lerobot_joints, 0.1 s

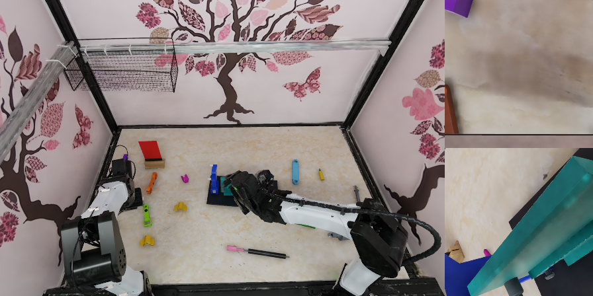R joints 51 96 60 -7 20 93, 327 12 127, 70 33 -63, -45 -49 -75, 89. L joints 11 89 54 -39 -12 -2, 302 405 61, 22 27 -94, 30 -93 -20, 11. Camera -126 64 894, 64 -1 -77, -3 -100 0
{"right_j1.pos": 51.1, "right_j2.pos": 96.1, "right_j3.pos": 60.2, "right_j4.pos": -6.7, "right_j5.pos": 19.9, "right_j6.pos": 93.0, "right_grip.pos": 100, "left_j1.pos": 11.4, "left_j2.pos": 88.8, "left_j3.pos": 54.1, "left_j4.pos": -39.2, "left_j5.pos": -12.1, "left_j6.pos": -2.2, "left_grip.pos": 13}

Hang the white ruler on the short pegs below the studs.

{"right_j1.pos": 49.1, "right_j2.pos": 95.7, "right_j3.pos": 64.6, "right_j4.pos": -14.1, "right_j5.pos": 15.5, "right_j6.pos": 91.8, "right_grip.pos": 100, "left_j1.pos": 2.5, "left_j2.pos": 89.1, "left_j3.pos": 53.3, "left_j4.pos": -32.0, "left_j5.pos": -19.8, "left_j6.pos": -7.2, "left_grip.pos": 0}
